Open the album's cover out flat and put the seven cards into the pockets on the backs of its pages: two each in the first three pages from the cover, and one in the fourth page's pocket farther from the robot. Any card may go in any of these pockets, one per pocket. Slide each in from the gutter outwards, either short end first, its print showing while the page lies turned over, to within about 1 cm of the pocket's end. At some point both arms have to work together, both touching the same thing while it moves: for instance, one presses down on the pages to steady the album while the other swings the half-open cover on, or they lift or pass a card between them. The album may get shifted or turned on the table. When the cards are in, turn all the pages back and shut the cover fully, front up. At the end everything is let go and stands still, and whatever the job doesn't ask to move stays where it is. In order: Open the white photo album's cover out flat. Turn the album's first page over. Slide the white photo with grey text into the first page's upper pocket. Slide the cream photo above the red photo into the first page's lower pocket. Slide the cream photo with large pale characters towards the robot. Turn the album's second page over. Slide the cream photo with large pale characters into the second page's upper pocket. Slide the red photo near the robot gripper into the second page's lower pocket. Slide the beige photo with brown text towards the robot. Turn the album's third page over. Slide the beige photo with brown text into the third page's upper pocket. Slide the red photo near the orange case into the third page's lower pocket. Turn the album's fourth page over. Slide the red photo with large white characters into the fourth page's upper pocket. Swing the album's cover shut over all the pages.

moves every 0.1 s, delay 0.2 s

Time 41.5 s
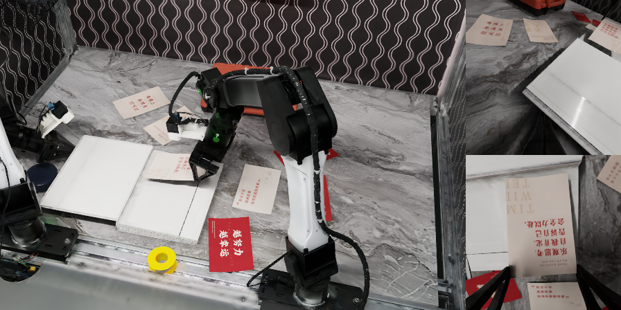C544 R480714465467594503528507596091 L399728492579557523541480411000

R497490504503499503500
R499492503503500502500
R500493503
R500496502
hold
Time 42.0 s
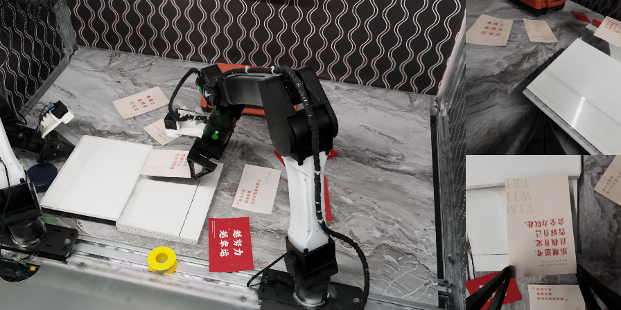C544 R479712466463593504526506596091 L399728492579557523541480411000

hold
R501502500
R501502500
R501502500
R501502500
R501502500
R501502499
R501502499
R501502500
R502502500
R501502499
R501502499
R500504500499501499500
R499506502498502498500
R497508502498502498500
R496510503498502498500
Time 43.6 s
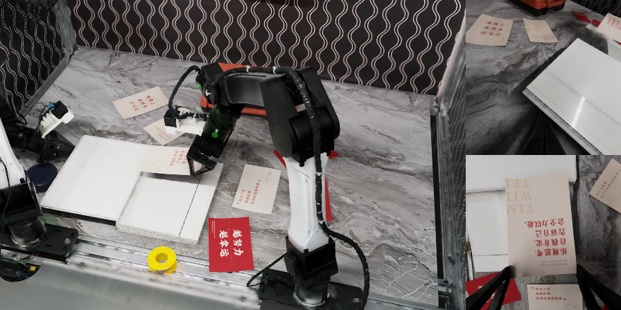C544 R478711466463593505526505596091 L399728492579557523541480411000

R494510503
R492510503
R491509504
R491509504
R491509504
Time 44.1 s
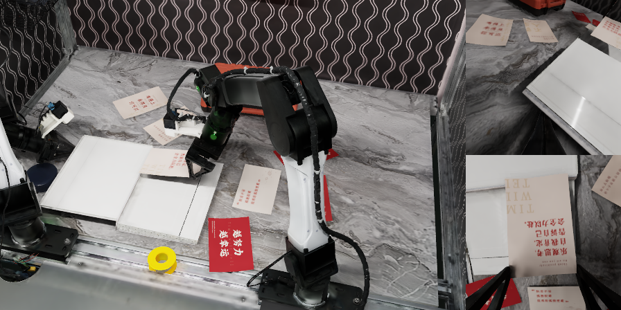C544 R478713467464593505528506596091 L399728492579557523541480411000

R491509504
R490509504
R491509504
R490509505
R491508505
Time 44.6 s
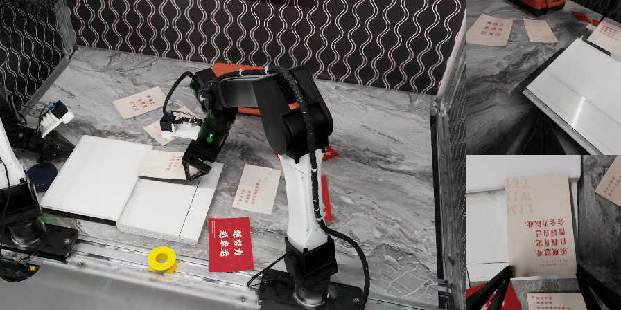C544 R476716467464593504528506596091 L399728492579557523541480411000

R490508505
R489508504
R488508504
R488508503
R489508503
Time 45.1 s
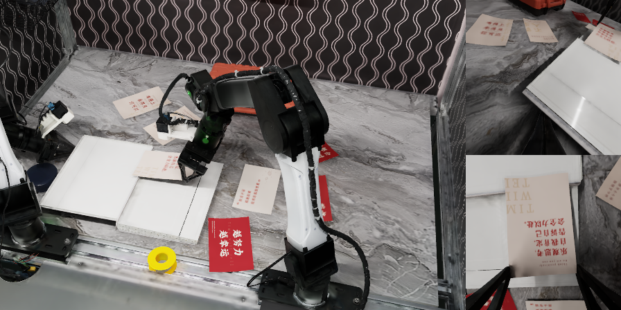C544 R473717468463593505528506596091 L399728492579557523541480411000

R490508503
R490509503
R490509503
R490509502
R490509502
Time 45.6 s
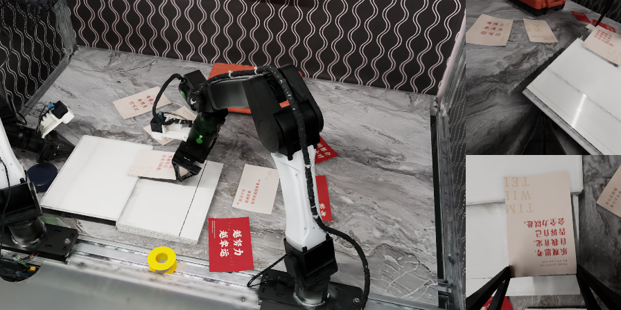C544 R469718469463593506528505596091 L399728492579557523541480411000

R492508501
R494508501
R496507500
R497507500
R498507500
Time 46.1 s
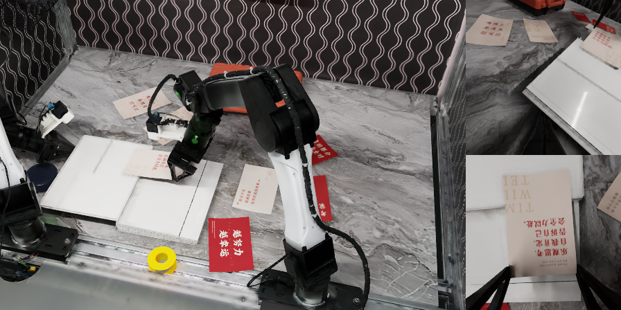C544 R467718470463593506528505596091 L399728492579557523541480411000

R498508500
R498507499
R500506498
R501503498
R501502498
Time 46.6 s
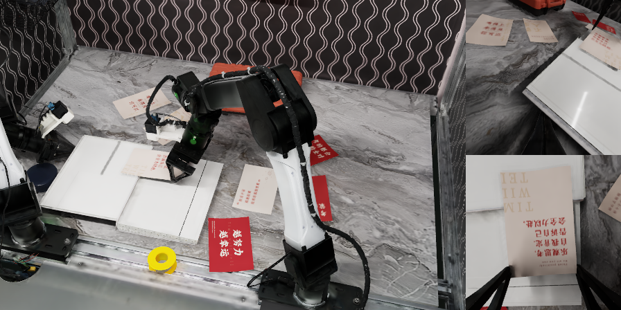C544 R467720470464593505528506596091 L399728492579557523541480411000

hold
R498501500
R495502501
R495501501
R494501501500500502500
R493500502
R493499502
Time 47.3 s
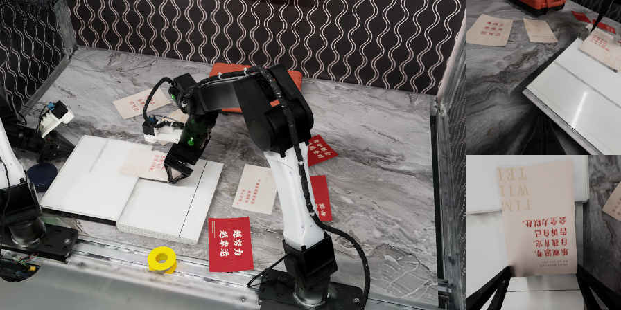C544 R465721470464593505528506596091 L399728492579557523541480411000

R491499502501500503507
R489495504502500504500
R489494505502500504500
R488495505502499504507
R487495506502499504500
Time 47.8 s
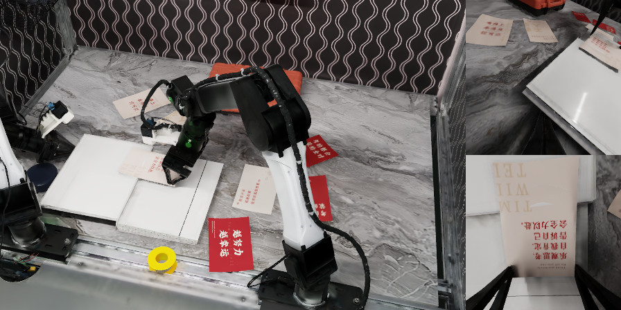C544 R464722470465593504529507596087 L399728492579557523541480411000

R487495505502500503500
R487494505501500504507
R486494506501500504500
R488495506501500503500
R488495505501500503507
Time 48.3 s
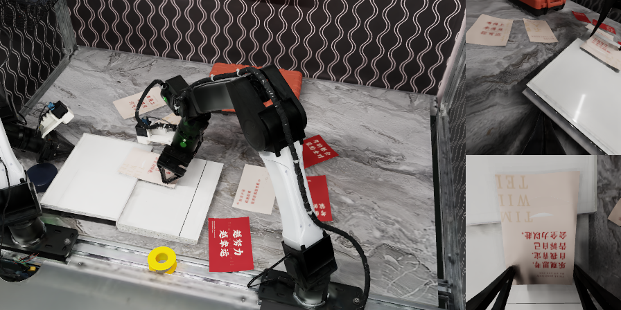C544 R460722471464593504528507596082 L399728492579557523541480411000

R488495503501500503500
R490496503501500503500
R489496504501500503514
R488496504501499503500
R488495505501499503494
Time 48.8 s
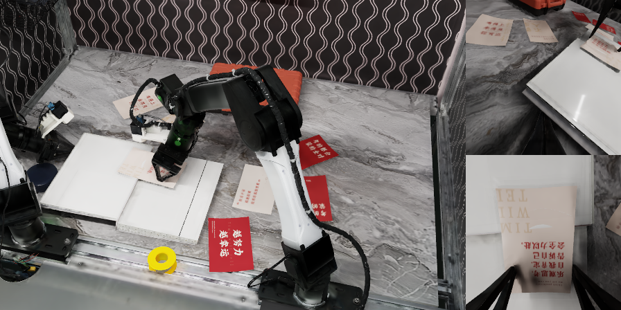C544 R457722471463593505529507596085 L399728492579557523541480411000

R488495504501499503494
R489496504501500503494
R490496503
R490496503501500503495
R489496504
